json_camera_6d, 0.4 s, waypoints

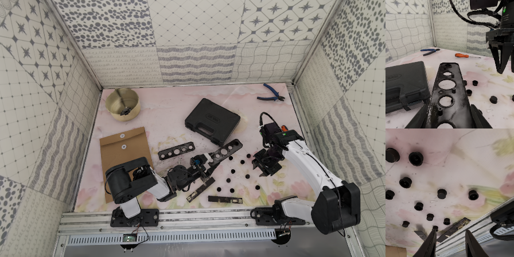R 278 179 898, -18 59 78, 58 71 -40, 35. L 87 133 904, 81 -47 33, 58 72 -38, 49. Camera 977, -2 -51 -86
{"right": {"position": [0.278, 0.179, 0.898], "rotation": [0.792, -0.383, 0.476, 0.582, 0.708, -0.400], "gripper": 0.035}, "left": {"position": [0.087, 0.133, 0.904], "rotation": [0.059, -0.505, -0.861, 0.578, 0.721, -0.383], "gripper": 0.049}}

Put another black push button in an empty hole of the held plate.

{"right": {"position": [0.296, 0.247, 0.934], "rotation": [0.780, -0.382, 0.496, 0.581, 0.738, -0.344], "gripper": 0.036}, "left": {"position": [0.087, 0.133, 0.904], "rotation": [0.060, -0.506, -0.861, 0.578, 0.721, -0.383], "gripper": 0.025}}
